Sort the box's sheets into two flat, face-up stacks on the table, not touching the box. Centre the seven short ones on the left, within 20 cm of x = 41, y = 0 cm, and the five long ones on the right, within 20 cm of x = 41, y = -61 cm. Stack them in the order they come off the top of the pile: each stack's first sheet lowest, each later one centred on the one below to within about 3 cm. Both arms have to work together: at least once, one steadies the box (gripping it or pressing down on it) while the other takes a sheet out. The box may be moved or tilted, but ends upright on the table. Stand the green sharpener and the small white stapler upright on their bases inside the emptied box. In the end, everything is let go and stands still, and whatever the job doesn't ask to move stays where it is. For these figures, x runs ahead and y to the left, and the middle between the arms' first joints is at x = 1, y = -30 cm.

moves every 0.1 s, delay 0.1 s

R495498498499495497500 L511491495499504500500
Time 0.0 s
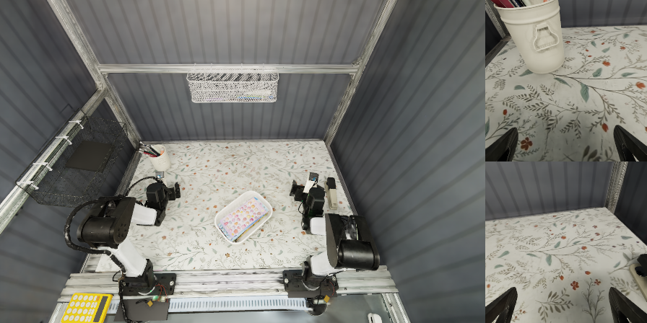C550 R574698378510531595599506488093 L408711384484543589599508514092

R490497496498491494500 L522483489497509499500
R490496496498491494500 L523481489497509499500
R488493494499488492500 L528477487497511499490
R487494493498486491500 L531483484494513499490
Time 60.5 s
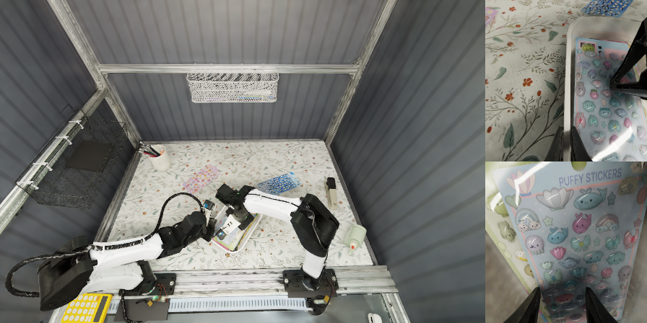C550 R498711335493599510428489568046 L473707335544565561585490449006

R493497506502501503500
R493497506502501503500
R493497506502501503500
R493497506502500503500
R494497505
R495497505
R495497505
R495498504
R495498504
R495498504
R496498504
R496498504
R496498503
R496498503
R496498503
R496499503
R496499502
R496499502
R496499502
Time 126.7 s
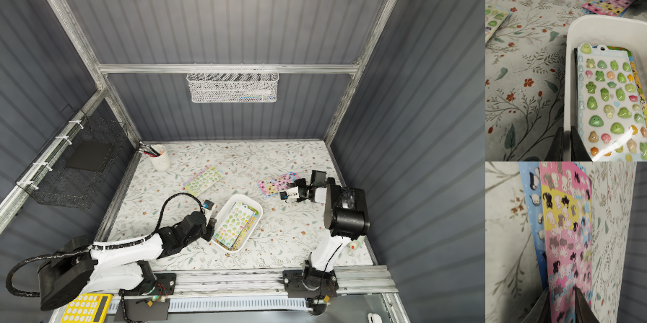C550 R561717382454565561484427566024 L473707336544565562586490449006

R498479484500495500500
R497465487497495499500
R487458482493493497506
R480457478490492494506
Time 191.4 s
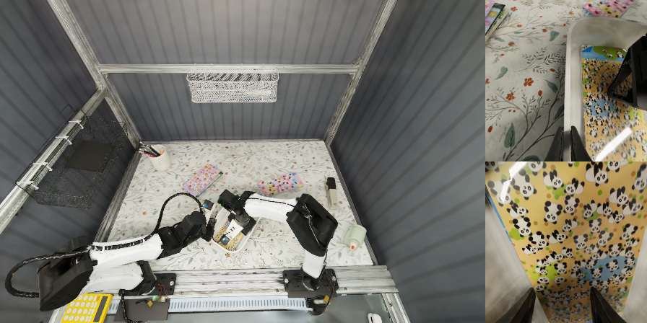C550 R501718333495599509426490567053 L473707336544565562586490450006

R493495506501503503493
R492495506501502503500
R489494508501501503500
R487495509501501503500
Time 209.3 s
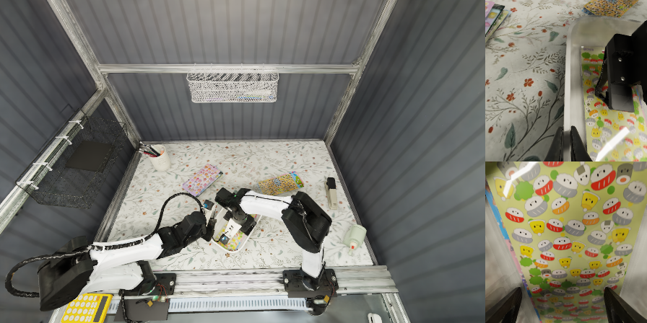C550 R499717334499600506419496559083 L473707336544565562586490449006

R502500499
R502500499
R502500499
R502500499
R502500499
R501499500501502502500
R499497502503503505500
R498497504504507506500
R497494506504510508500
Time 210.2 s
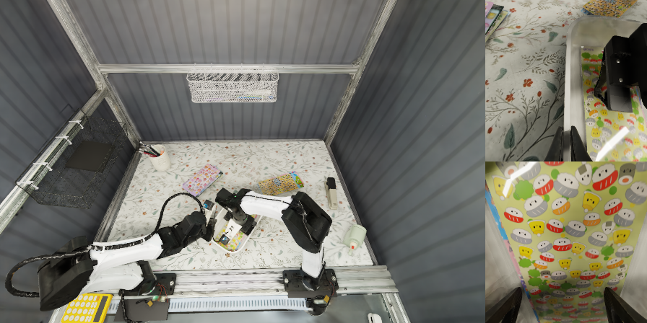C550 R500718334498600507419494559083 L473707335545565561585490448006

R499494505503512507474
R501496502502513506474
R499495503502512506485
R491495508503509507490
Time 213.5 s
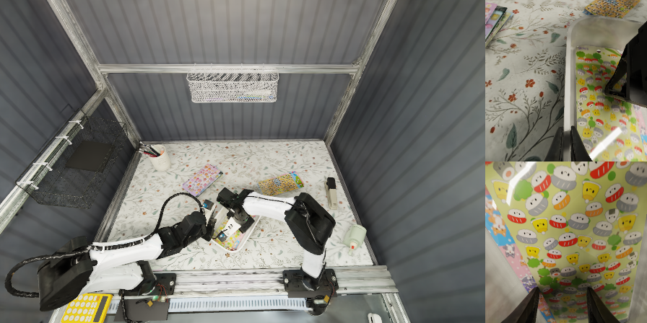C550 R499717335495599509429490569048 L472707336544565563586491450006

R498499501
R498496501500499504500
R498494501500499506500
R498491500496498510494
R498488499494496513494
R497486499491495515493
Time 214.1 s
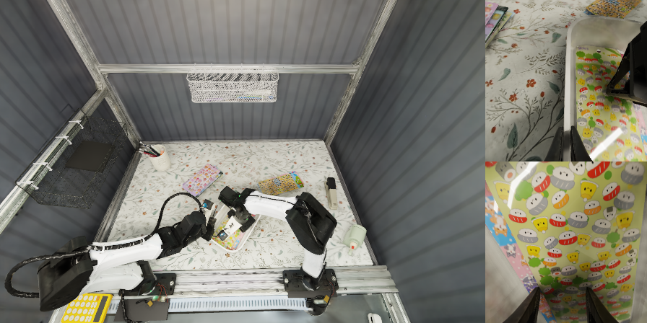C550 R499717335487599503430489571043 L472707336543565563586491451006

R496485499490494517495 L501501499
R495485498490492517494 L502501498
R493484497490490518500 L502501497
R492483497496488517500 L502501497
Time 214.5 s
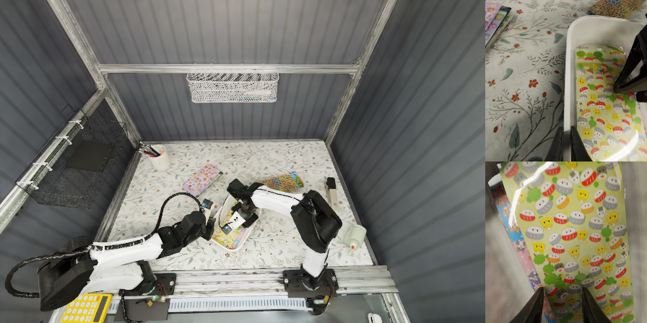C550 R499715335473596490430488570037 L472707337542565564587491451006

R491482498502487517500 L502501497
R491482498507487517500 L502501497
R492482499509487517500 L502501497
R492484500511488516494 L502501497
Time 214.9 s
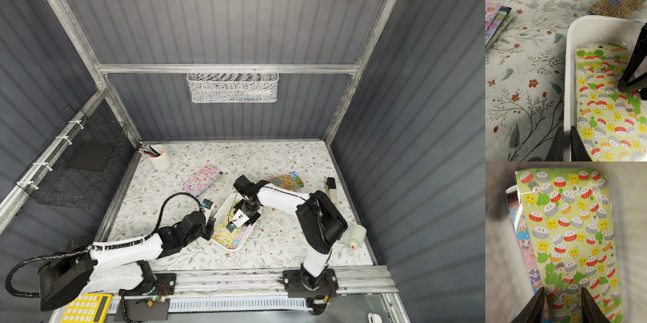C550 R499711335462592490427476564036 L472707337542565564587491451006

R491486501512490515494 L502501497
R491486503514490514495 L502501497
R489485505515491515500 L502501497
R487482510517494517495 L502501498
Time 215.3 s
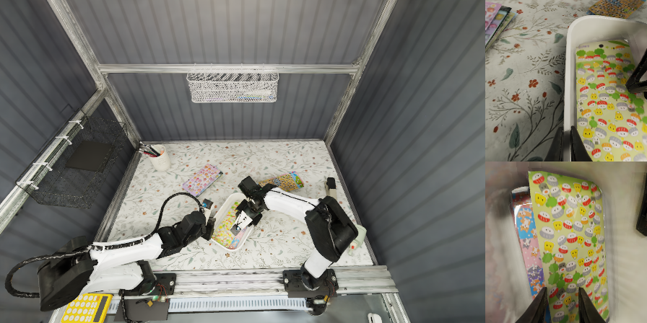C550 R499709335455589495426465557031 L472707337542565564587491451006

R485480514520496519500 L502501498
R482480519522498520494 L502501498
R478479524524500521500 L502501498
R480482522521500518482 L502501498
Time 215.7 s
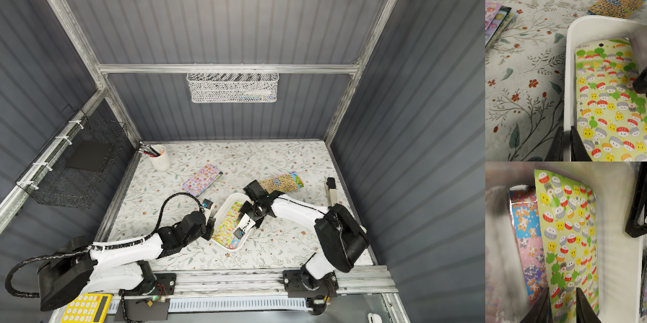C550 R499710334445584504430452552021 L471707337542565564587491452006

R482483521518499516484 L502500498
R482479521516499514482 L503499498
R481476522516499514490 L504499498500503499494
R483463520515499513500 L505499497500504499494
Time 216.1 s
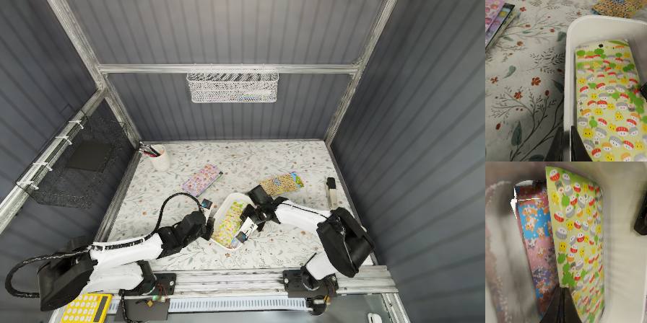C550 R501712333444583506431449551003 L471707337541565564588491453006

R487452518515499512500 L505499497500504499494
R492439516515499513500 L505499497500504499494
R497432513514498513500 L505499497500504499494
R511446500508499507500 L498498503
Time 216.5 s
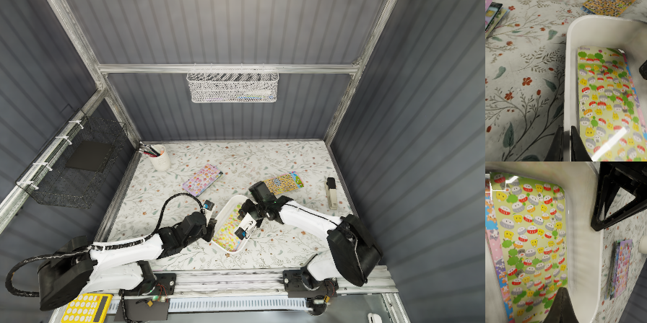C550 R496694340431570518440431541000 L474707334547566559583490445006

R522467488501499501500 L492498509501494500494
R500500500500500500500 L491498509501493500494
R500500500500500500500 L493498508501494500494
R500507500 L493499507501494500494
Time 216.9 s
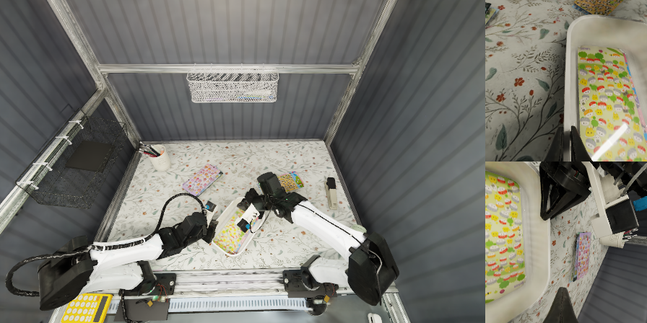C550 R496683342426562524447423535000 L474707334547566559583490445006

R505505495497501497500 L494498507501494500494
R506507493497501496500 L495499505501495500494
R507508493496501496500 L497499504501497500494
R507508493496501496500 L498499503
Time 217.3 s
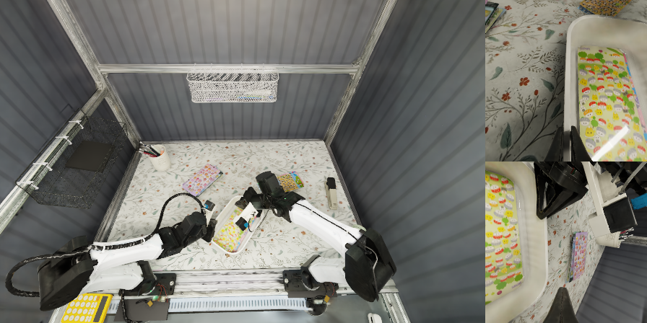C550 R495682343425561525448422533000 L473707335545566561585490448006

R508509492496501495500 L499499502
R508509492496501495500
R507509493496501496500
R505508495497501496500
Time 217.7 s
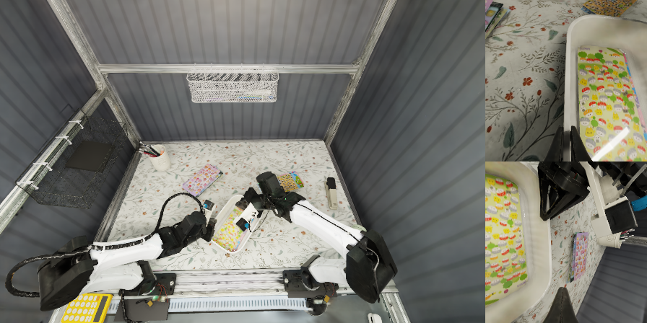C550 R496683341426563523446423535000 L473707335544566561585490449006

R504507498498501497500
R503506499
R501504500
R500503500
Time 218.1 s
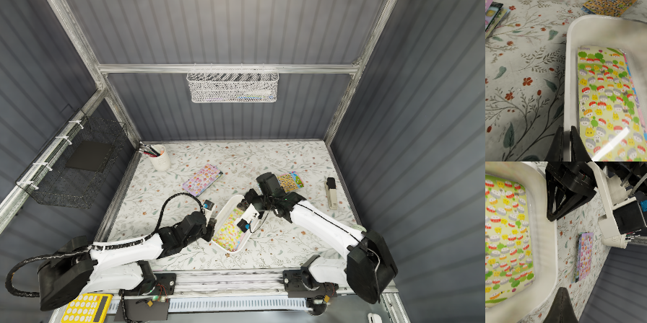C550 R497684341427564523445425537000 L473707335544566561585490449006

R500502500
hold
R501506497497501495514
R502510495495502489509
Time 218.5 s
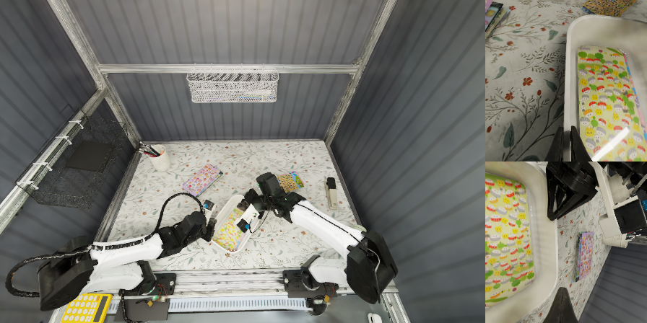C550 R497685340429566523443426537006 L473707335544565561585490449006

R504514492492502483514
R505515494490504479506
R508517494489505476514
R510520492488505474510
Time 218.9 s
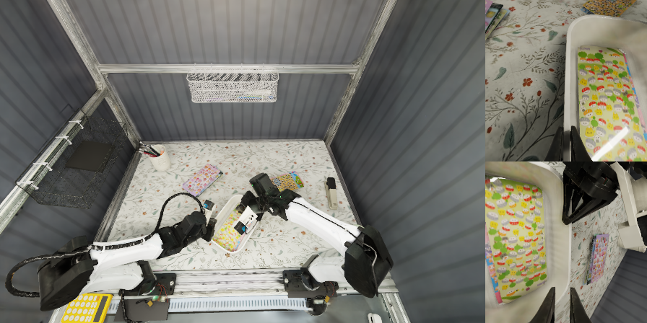C550 R497688338440578518433439542020 L473707335545565561585490449006

R512522491488505473515
R514522490488506473511
R515522489488506473515
R515520489488506473510
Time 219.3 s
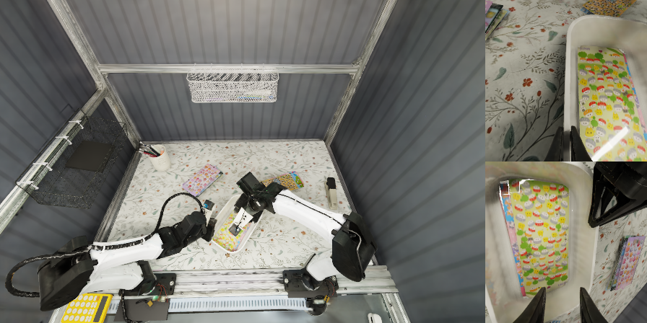C550 R499694335462592511422462550039 L473707335545565561585490449006

R514520489489506474514
R514520489489505474509
R514529490493505478508
R513534492497504483500
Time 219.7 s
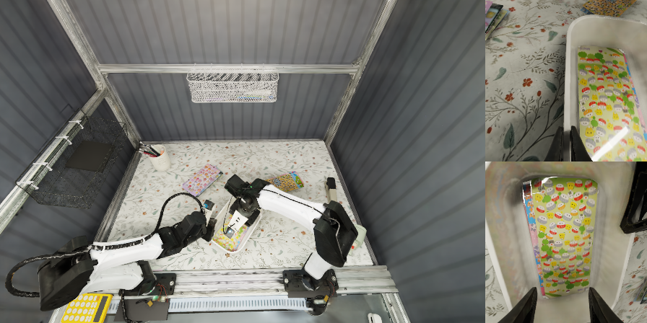C550 R500701332486599503418486556054 L473707335545565561585490449006

R511529495500504488500
R508528497502503492500
R503526501503502495500
R502525501503501497500
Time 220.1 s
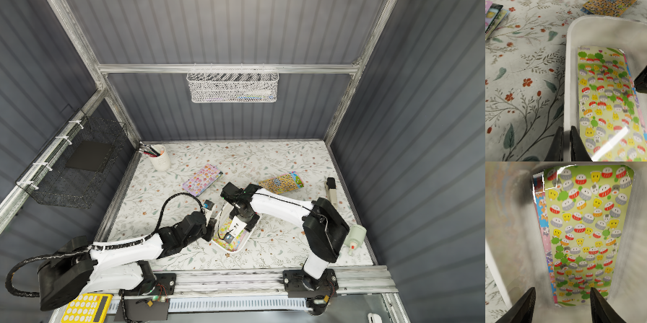C550 R502708331492600505419491558055 L473707336545565561585490449006

R501523502503501498500
R500519502502501498500
R500514502
R500512502
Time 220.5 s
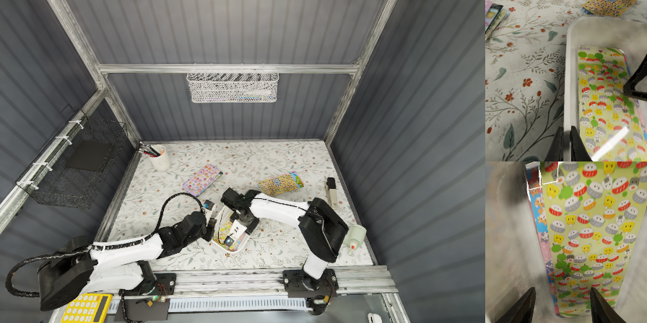C550 R502712331492599509419488558055 L473707336545565561585490449006

R501513500
R501514500
R501516499499500497500
R501515499499500497500
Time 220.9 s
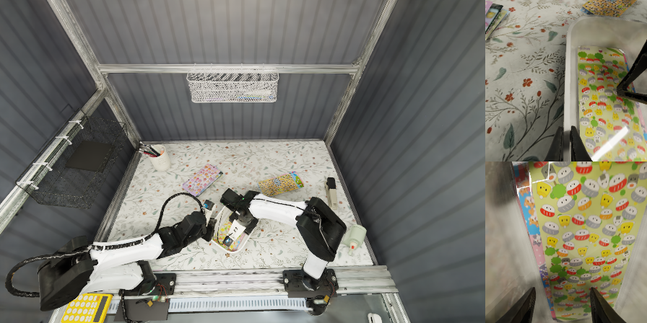C550 R502714332492599510420488558055 L473707336545565561585490449006

R502513499499499497500
R502511499498499497500
R503509499498499497500
R504508498498499497500
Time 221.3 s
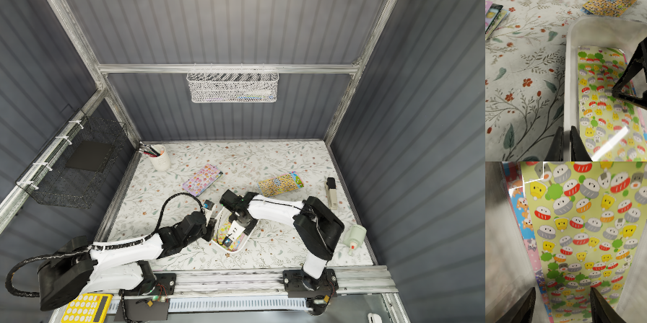C550 R501716332492599510420487558055 L473707336545565561585490449006

R504507498498499497500
R504507498498499497500
R504507498498499497500
R503505498
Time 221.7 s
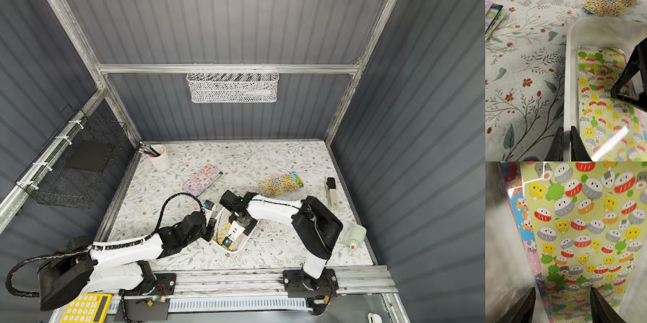C550 R501717332494599509419489558055 L473707336545565561585490449006

R503502498
R502500499
R502500499
R502500499
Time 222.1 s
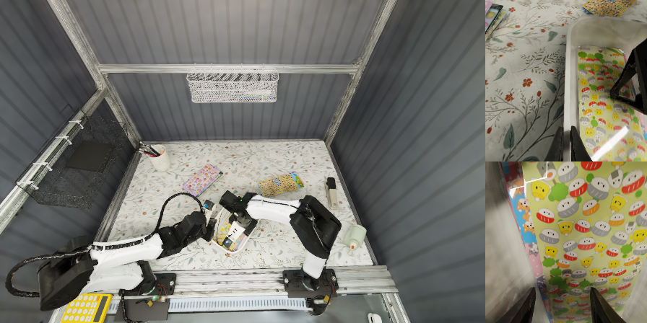C550 R502717332494599509419490558055 L473707336545565561585490449006

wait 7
R500499501500502501500
R498498502501503502500
R497498504500507502500
R495498506500509503500
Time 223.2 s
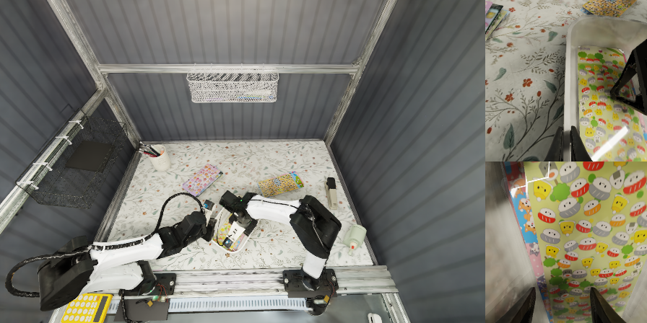C550 R502717332494599509419490558055 L473707336545565561585490449006

R495498506500512503493
R493499506500514503492
R491499508500511503495
R487498511501508503500
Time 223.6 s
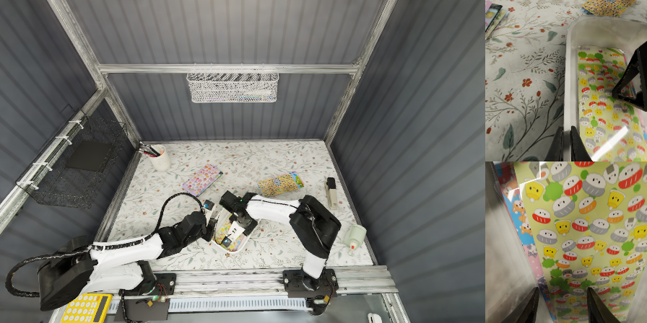C550 R502718332495600508424491565048 L473707335545565561585490448006

R485496512501505504500
R484495513502504504500
R486495511502504504500
R487495511503504505500
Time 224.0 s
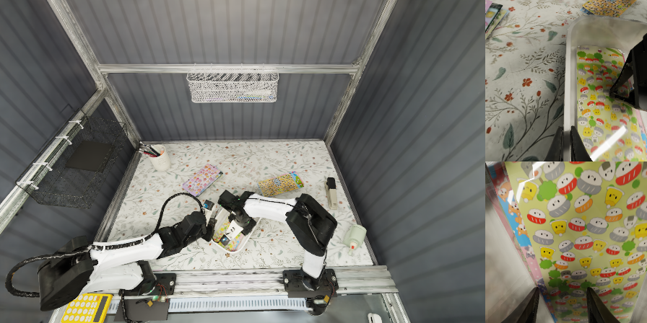C550 R501718332497600507425493566048 L473707335545565561585490449006

R487496510503503505500
R488496510503503505500
R488496510503503505500
R488495510503503505500
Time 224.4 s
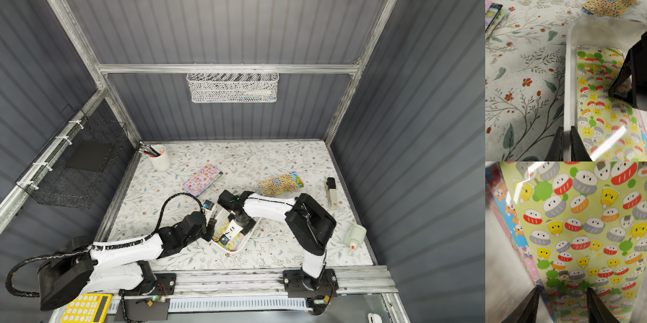C550 R500718333496600508426492567048 L473707335545565561585490449006

R489496509503502505500
R492497507502502503500
R495498504
R495498504
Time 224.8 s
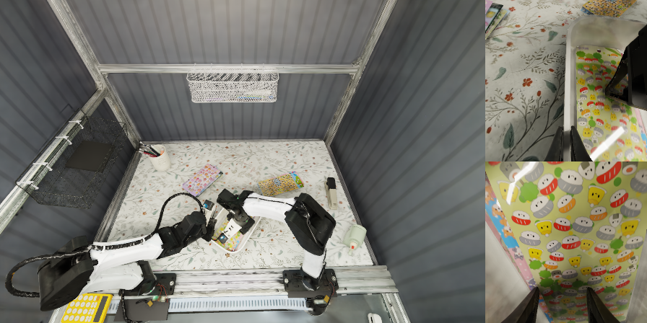C550 R500718334495600508427491568048 L473707336545565561585490449006

R495498503
R496498503
R496498502
R496498502
R496498502
R496498502
R496498502
R497499501
R497499501
R497499501
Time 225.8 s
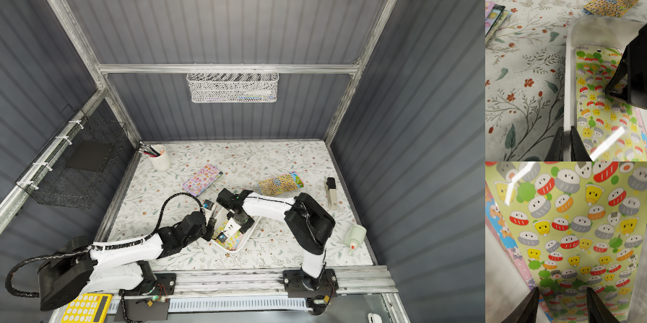C550 R499718335495599509428490569048 L472707336544565562586490450006

R497499501
R497499501
R498499501
R498499501
R498499501
R498499501
R498499501
R498499501
R497496500500499504500
R497493500499499507500
R497491500496498511494
R498489498493497514494
R498488497490495516493 L501500498
R497487496489493517495 L502500497
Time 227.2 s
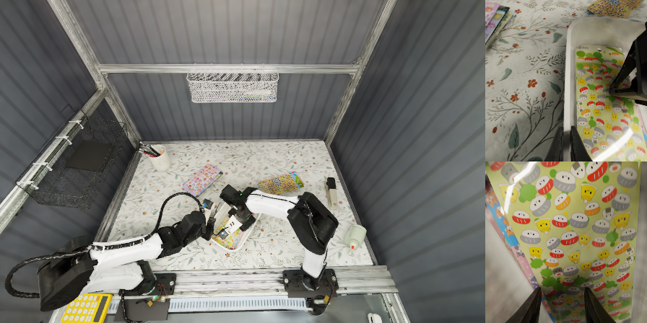C550 R499716335486599503430488571042 L472707337543565563587491451006

R496487495490491519494 L502501497
R495486495492490520500 L503501497
R494485495498489519500 L503501496
R493485495503489518500 L503501496
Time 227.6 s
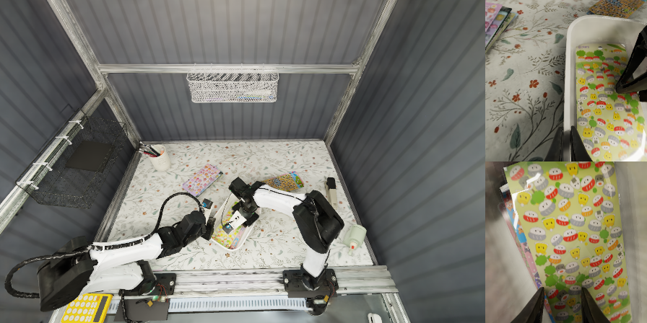C550 R499713336470595491430484570037 L471707337542564564587491451006

R493486495506489517500 L503501497
R493486496507490517500 L503501497
R492485498510489518493 L503501497
R492483499515488520493 L503501497
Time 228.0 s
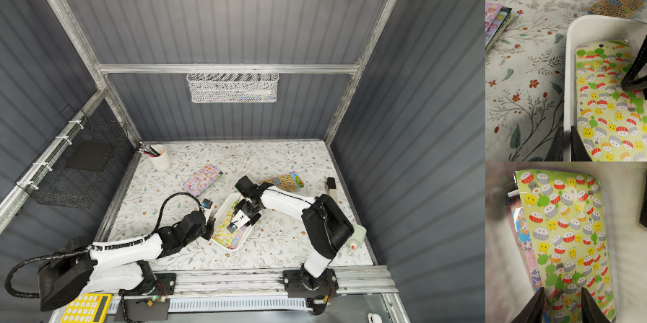C550 R498710335459591494428471564034 L471707337542564564587491451006

R489480503519489521492 L503501497
R487478507523490522495 L503501497
R486480510523493522494 L503501497
R485482514524496522500 L503501497
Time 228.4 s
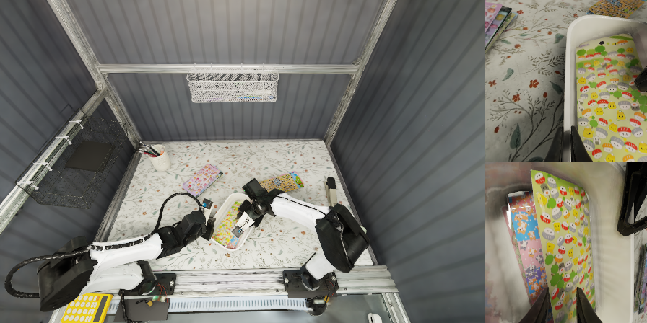C550 R496705336442581506432448551026 L472707336544565562586490449006

R489492511516498514492
R499505502506498504493 L492498509502493500494
R503513498 L491498510502492500494
R508519492496499495500 L491498510502492500494
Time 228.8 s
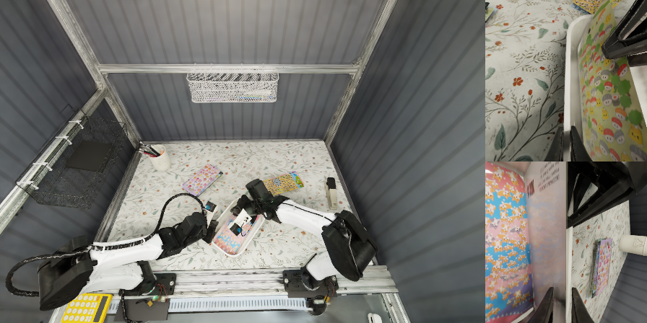C550 R490699343429568520442428539018 L475707333548566558582489444006

R510522490495499493500 L492498509502493500494
R511521488494499493500 L493498508502494500494
R512521487494499493500 L494498507502495500494
R512522487494499493500 L495498506501496500494
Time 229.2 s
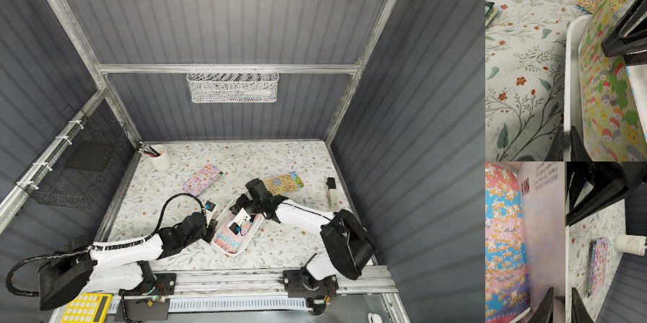C550 R490699343429567520443428538018 L474707334546566560584489447006

R513522487493499492500 L497499504
R512522487493499493500 L499499502
R511519488494499493500
R509514491496500495500
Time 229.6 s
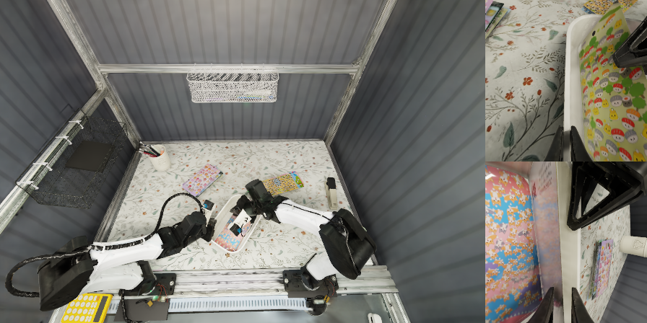C550 R492703341432571517439432540018 L473707335544565561586490450006

R505507495498500497500
R503502499
hold
R500498502
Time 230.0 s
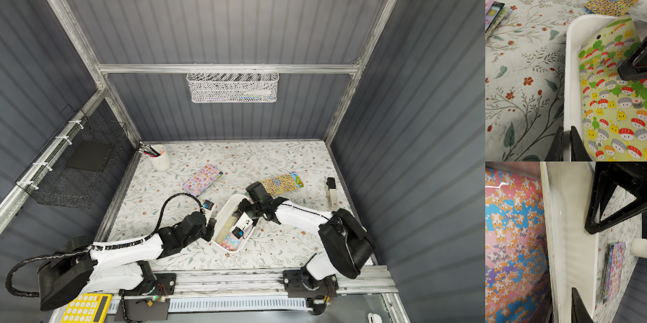C550 R493704339433573515437434542018 L473707335544565561586490450006

R499498502
R499498502
R499498502
R499498502
R499498502
R499498502
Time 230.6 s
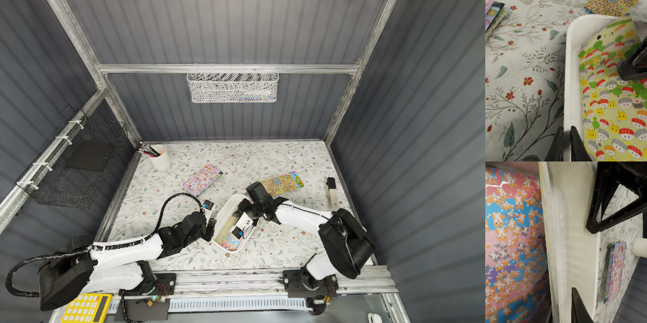C550 R494705339434573515437434542018 L473707335544565562586489450006

R499497501
R501500500500500500490
R502502499499500499490
R503502498499500499487
R504501497499500499493
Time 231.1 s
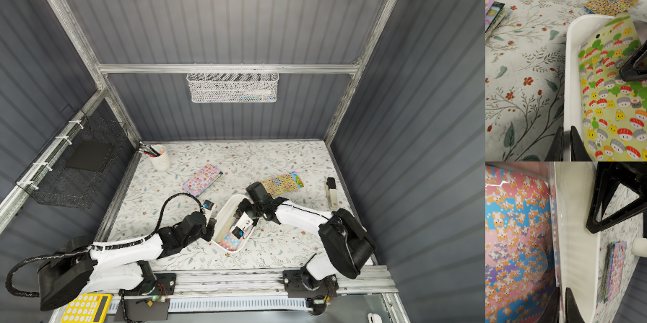C550 R494705339435574515436436542002 L472707336544565562586490450006

R505489496
R508478494
R513462492500500502500
R515451492502499503498
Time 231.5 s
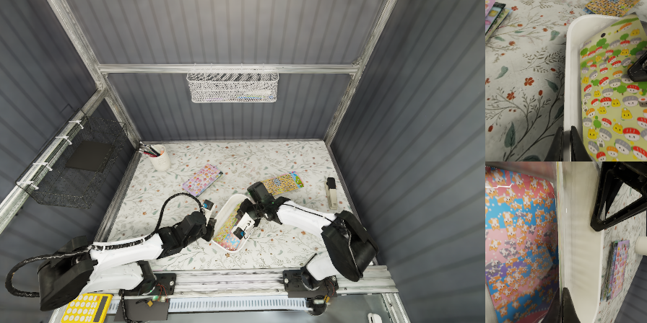C550 R497702338435574516437436543002 L472707336544565562586490450006

R514449492503499505498
R514455490502498507498
R510474489499497505498
R504486491498496503498
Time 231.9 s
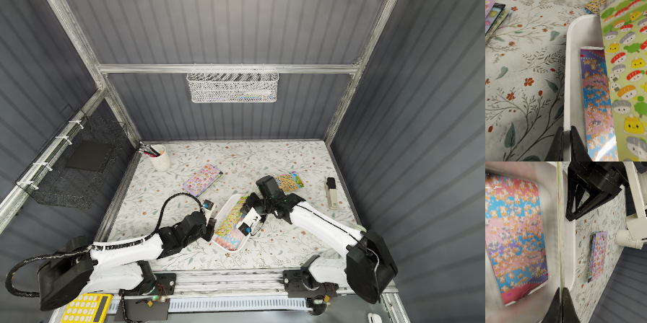C550 R502688338432570522441430540002 L472707336544565562586490450006

R499493492498496502498
R497493494498497502498
R497492496499497502498
R497492496499497502498
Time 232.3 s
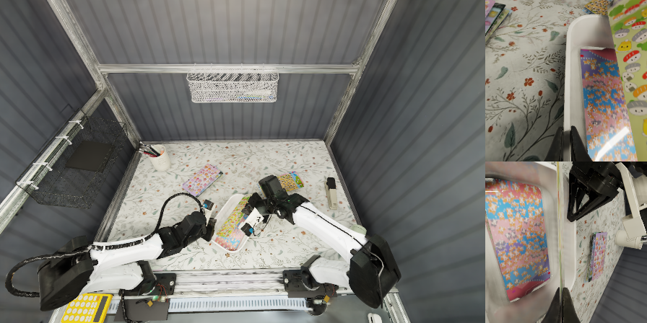C550 R502688337432570519440431541002 L472707336544565562586490450006

R497493497500498502498
R498496498
R499498499
R500498499
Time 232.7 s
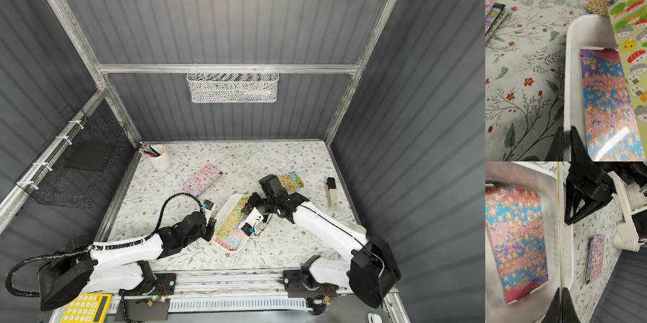C550 R501686337430569518441430540002 L472707336544565562586490450006

hold
hold
hold
hold
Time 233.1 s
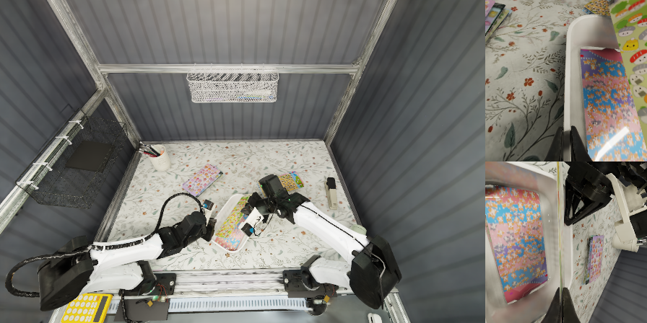C550 R501686336430569518441430540002 L473707336544565562586490450006

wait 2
R512500511501504501498
R523500521503509502498
R525501521503509502498
R526503520503509502498
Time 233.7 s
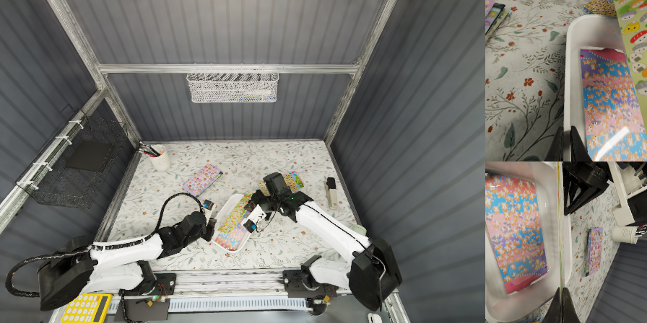C550 R508684343431567527446427543002 L473707336544565562586490450006

R528507520503508502498
R530508523503509503498
R533508525504510503498
R531507525505510503498
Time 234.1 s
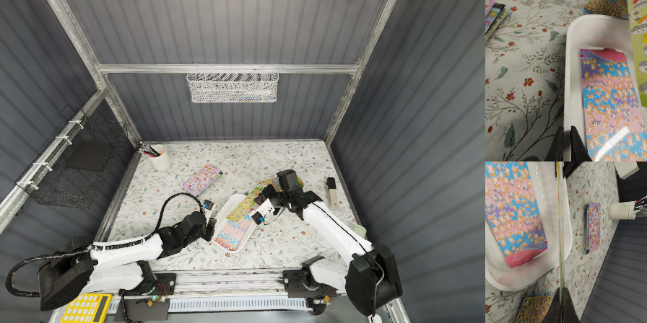C550 R519685351433564537454425548002 L473707336544565562586490450006

R531506526505510503498
R520505517504506502498
R520509518504506503498
R523515520503507503498
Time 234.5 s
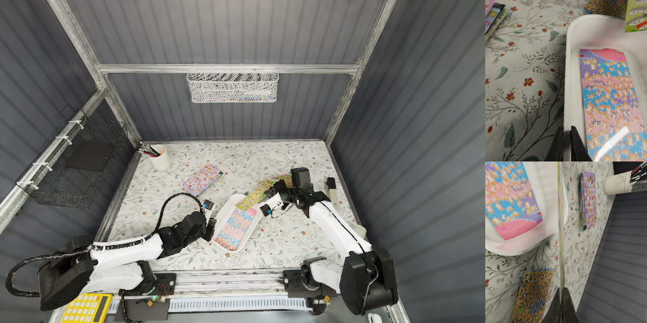C550 R526684357436561547461421548002 L473707336544565562586490450006

R530520525503509503498
R532522528504511503498
R530522528505510503498
R529521527505510503498
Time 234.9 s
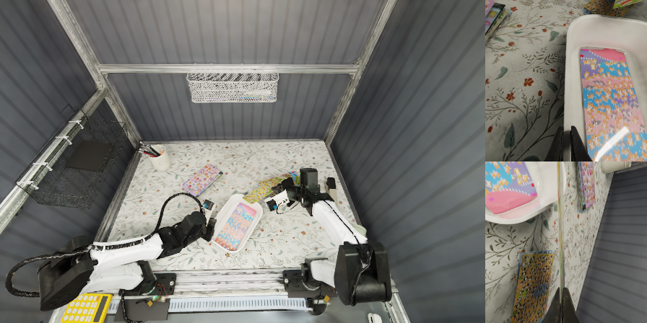C550 R537689365441558556469419550002 L473707336544565562586490450006

R530519528505510503498
R530519528505511504498
R531519528505511504498
R521515519504508504498
